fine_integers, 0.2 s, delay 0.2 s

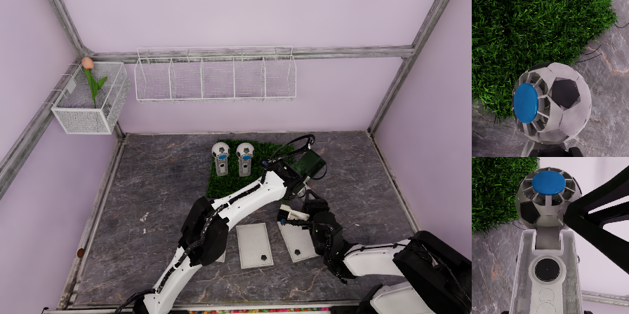R 333 -177 115, 98 1 -21, 21 -4 98, 47. L 392 -127 137, 60 -17 -78, 58 -57 58, 18. Camera -120 67 878, 64 -1 -77, -2 -100 -1
33301,-17734,11460,13862,13514,11377,4667,39179,-12659,13703,23499,11286,6898,1755

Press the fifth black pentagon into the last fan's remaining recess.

33287,-17744,11488,13864,13529,11384,141,39092,-12754,13412,23562,11238,6769,1178
